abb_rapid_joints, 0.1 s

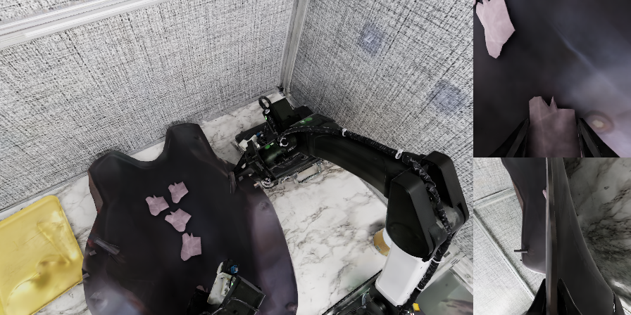R joints 2 111 84 -43 -61 47, 414 -148 179, 16 87 -47, -47 -35 -81, 11. L joints -62 99 59 -38 -28 -9, 220 49 58, 48 8 -87, -67 -61 -42, 50. Camera 152 -2 752, 46 -27 -85, -51 -86 -1
T_ROB_R: MoveAbsJ [1.9,110.9,84.5,-42.7,-60.7,47.3], vmax, fine, tool0;
T_ROB_R: g_MoveTo 10.8;
T_ROB_L: MoveAbsJ [-62.1,99.2,58.7,-38.4,-27.5,-9.0], vmax, fine, tool0;
T_ROB_L: g_MoveTo 50.1;

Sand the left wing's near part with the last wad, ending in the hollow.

T_ROB_R: g_MoveTo 1.2;
T_ROB_L: MoveAbsJ [-60.7,98.2,60.0,-38.2,-24.7,-13.0], vmax, fine, tool0;
T_ROB_L: g_MoveTo 11.1;
